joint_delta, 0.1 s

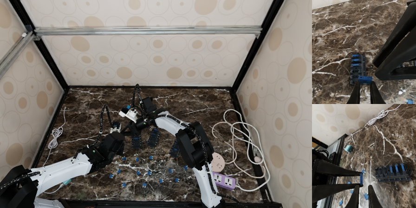R joints 32 125 94 -25 -59 -13, 349 83 134, -21 88 -43, 82 -8 -57, 15. L joints -44 84 44 -10 -30 -19, 320 115 117, 75 -3 -66, -16 -98 -14, 15. Camera -100 -74 929, 62 -1 -79, -2 -100 -1

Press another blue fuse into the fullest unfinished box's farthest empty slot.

R500500500500500500501 L500496500496503500494
